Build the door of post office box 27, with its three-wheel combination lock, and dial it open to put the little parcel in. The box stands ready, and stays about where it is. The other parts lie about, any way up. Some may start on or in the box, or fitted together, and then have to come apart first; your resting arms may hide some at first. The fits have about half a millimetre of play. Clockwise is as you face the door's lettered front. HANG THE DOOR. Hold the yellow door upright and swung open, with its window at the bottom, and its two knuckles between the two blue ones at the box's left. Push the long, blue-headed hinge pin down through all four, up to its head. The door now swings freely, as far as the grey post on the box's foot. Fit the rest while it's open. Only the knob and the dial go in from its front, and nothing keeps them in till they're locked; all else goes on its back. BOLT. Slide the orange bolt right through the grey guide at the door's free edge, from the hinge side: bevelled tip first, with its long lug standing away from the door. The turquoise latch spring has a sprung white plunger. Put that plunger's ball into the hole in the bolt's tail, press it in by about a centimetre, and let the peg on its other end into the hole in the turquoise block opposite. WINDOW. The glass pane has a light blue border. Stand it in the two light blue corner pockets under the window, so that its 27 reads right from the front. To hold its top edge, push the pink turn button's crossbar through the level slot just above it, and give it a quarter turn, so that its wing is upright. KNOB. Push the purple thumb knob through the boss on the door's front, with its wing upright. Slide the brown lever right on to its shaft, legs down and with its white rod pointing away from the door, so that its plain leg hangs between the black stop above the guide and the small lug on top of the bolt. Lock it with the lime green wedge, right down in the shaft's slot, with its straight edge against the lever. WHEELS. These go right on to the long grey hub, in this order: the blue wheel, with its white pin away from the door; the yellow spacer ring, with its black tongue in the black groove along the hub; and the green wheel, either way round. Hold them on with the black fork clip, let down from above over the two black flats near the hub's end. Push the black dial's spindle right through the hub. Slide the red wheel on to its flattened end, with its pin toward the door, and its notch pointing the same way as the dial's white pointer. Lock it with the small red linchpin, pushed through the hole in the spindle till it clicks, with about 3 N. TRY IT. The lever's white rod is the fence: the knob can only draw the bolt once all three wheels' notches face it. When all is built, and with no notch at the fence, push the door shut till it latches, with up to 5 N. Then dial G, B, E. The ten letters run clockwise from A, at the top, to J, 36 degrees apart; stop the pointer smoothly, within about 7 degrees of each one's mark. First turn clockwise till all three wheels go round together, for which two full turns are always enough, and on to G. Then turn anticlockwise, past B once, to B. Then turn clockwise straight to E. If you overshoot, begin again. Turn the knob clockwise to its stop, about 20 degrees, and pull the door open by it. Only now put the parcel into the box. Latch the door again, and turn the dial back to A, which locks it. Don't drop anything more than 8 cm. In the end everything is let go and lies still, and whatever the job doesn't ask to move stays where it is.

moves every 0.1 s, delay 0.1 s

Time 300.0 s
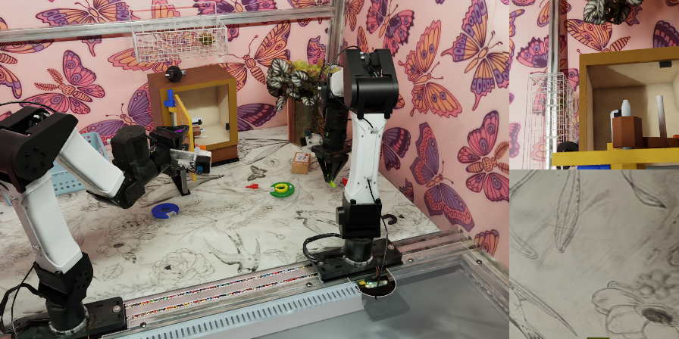C531 R547661510490599487578516561009 L461621495540498592492599506047

R451464502509484526491 L503492502500469501500
R451463502510484526491 L505490502501468501500
R450462502510484526491 L507494501500468501500
R450461502511484527491 L507495499499467502500
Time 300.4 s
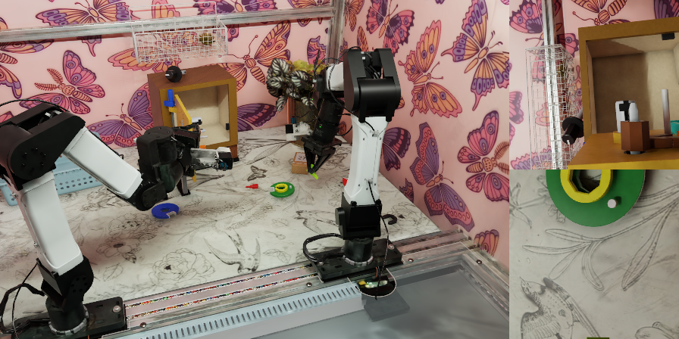C531 R535654510471595492563526573009 L467619493516497599488599504047

R449459502511484527491 L505493497500470501500
R450459502511484527491 L504494496500472501500
R449457503512484528491 L500497496499477501500
R449457504512484528491 L500499496500482501500
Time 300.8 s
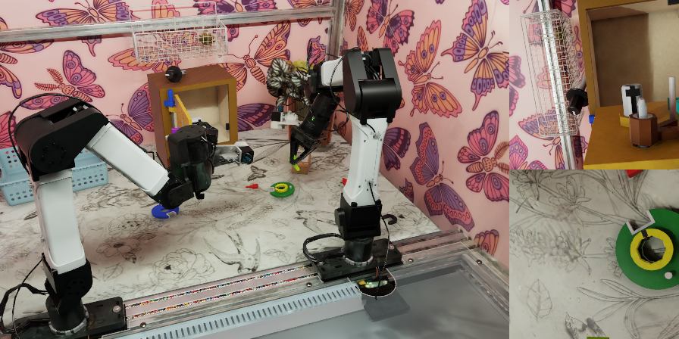C531 R524648510455589492548531582009 L470617492495497600486599502047

R450456504513484528491 L498499498500488500500
R449454505514484529491 L500499499500493500500
R450454505514484529491 L502499500500496499500
R450454504513484529491 L505498501
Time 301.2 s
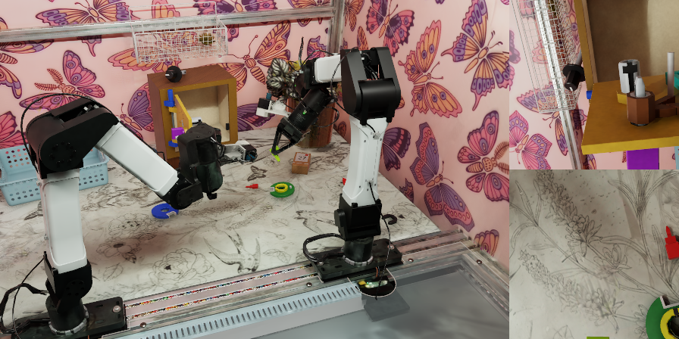C531 R510639510437577491526532591009 L468617491482497598485599500047

R450454504513484529491 L507498501
R450456504512484529491 L507499501
R451458504511484529491 L506501501
R452457504511484529491 L504502501
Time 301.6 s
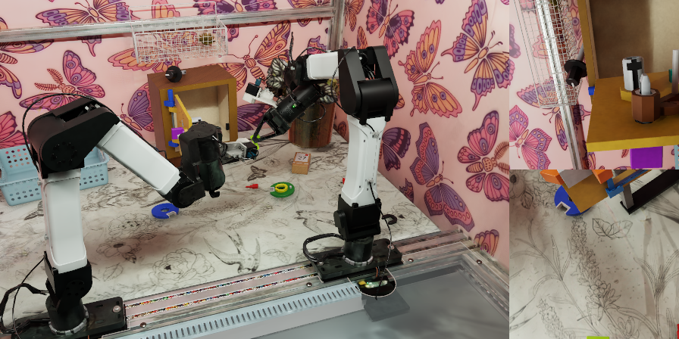C531 R499631511425565488509528596009 L469616491481497598486599500047

R453456503512484530491 L502501501
R453454503512483530491
R454454502512483530491
R456454502512484529491
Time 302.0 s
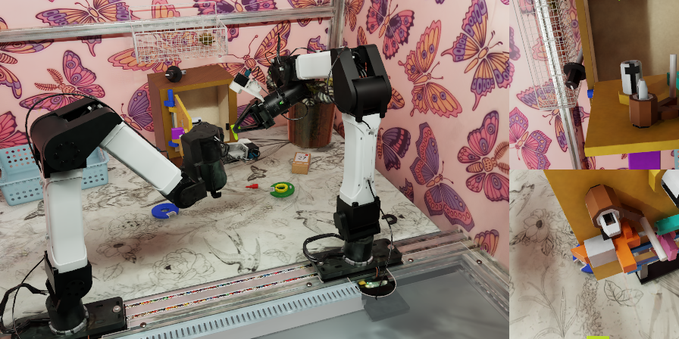C531 R486624512415549481490520597009 L470617491481497598486599500047

R468462501509488523491
R473463500508489521491
R475465500507489520491
R479469499506491517491
